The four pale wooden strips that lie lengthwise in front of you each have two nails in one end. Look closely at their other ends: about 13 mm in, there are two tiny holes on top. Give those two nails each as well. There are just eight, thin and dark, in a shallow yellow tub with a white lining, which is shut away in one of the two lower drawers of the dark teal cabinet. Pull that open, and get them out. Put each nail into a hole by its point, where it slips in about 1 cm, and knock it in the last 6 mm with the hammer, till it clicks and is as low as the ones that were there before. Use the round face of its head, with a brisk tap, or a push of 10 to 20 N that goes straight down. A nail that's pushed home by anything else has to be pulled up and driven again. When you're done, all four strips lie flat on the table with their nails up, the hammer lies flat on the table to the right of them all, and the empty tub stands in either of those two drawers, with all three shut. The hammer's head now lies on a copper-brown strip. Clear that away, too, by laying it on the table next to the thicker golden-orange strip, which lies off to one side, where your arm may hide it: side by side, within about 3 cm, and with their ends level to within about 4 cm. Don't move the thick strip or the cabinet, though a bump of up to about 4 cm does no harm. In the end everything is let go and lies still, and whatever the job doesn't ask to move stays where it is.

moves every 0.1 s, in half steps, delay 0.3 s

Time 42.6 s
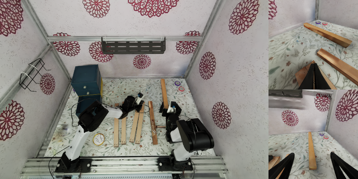C550 R569685370515506599599498485094 L523709392569539561566499425000

L504506503
L500508500
L500508500
L500510500
L500510500
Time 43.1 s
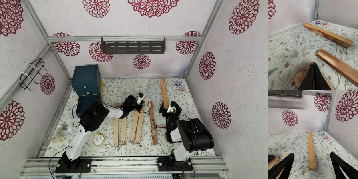C550 R569685370515506599599498485094 L524710393569539561566500425000

L500512500
L502514500
L502508500
hold
hold
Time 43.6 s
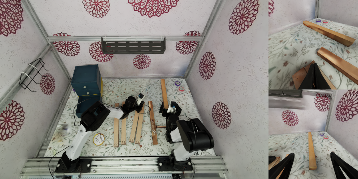C550 R569685370515506599599498485094 L524713393568541561567500425000

hold
L502498500501500496514
L500500500500500498508
L500500500500500498505
hold
hold
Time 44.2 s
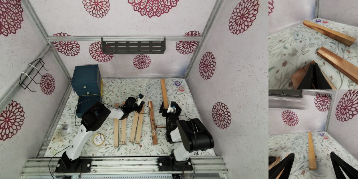C550 R569685370515506599599498485094 L524713393569540561567499425007

hold
hold
L493492493
L485486488
L478472481
L475458478
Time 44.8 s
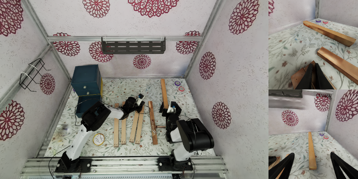C550 R569685370515506599599498485094 L524713393569539561567499426007

L467438473496500503500
L465420473496500503500
L443420456486498514500
L425434440477498523500
L396464418463498537500
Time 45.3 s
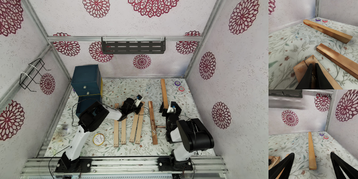C550 R569685370515506599599498485094 L520712389568541561567499426007

L375490405453498548500
L359512395446496557500
L350522385442496561500
L345528377439498565500
L338528370439498567500
